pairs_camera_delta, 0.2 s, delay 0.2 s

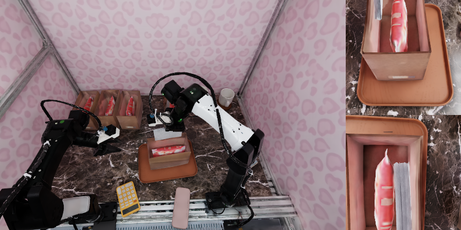R -22 61 730, -38 55 75, -19 -84 52, 6. L -235 133 715, 77 30 56, 14 78 -61, 39. Camera 881, 1 -61 -79

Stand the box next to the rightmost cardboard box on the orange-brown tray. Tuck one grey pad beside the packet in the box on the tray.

R: position x=-13 y=+10 z=+48 rotation rx=+2.7 ry=-2.0 rz=+1.9 grip=-3 | L: position x=+0 y=+0 z=+0 grip=+1
